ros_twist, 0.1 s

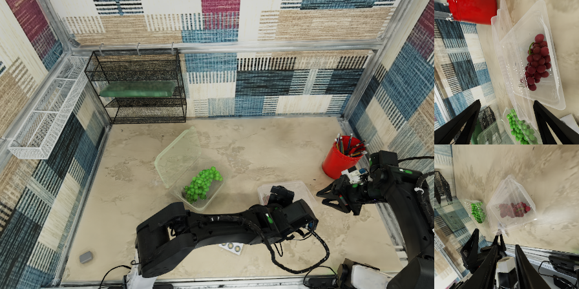R 224 -262 179, 30 56 -77, -52 -58 -62, 28. L 242 -131 137, 75 -27 -61, -56 23 -79, 85. Camera -113 65 878, 63 -1 -78, -3 -100 -2

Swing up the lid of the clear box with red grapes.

right_twist: {linear: {x: -0.100, y: -0.096, z: -0.223}, angular: {x: 0.51, y: -0.54, z: -0.02}}
right_gripper: {position: 0.027}
left_twist: {linear: {x: 0.000, y: 0.004, z: -0.001}, angular: {x: 0.01, y: 0.02, z: 0.00}}
left_gripper: {position: 0.086}
